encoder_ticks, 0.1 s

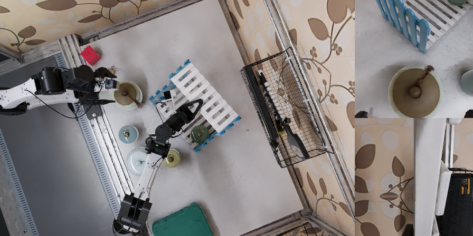R joints 49 115 77 39 31 -91, 443 75 272, 95 31 3, -3 -1 100, 11. L joints -7 32 53 -71 12 13, 152 252 228, 60 -28 -75, -42 -91 0, 90. Camera 326 3 1296, 2 5 -100, 93 -36 0
2610,3353,2925,2497,2400,1008,11,1968,2407,2649,1238,2181,2197,90

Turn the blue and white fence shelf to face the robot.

2631,3406,3011,2452,2586,1002,0,1968,2407,2649,1238,2181,2197,90
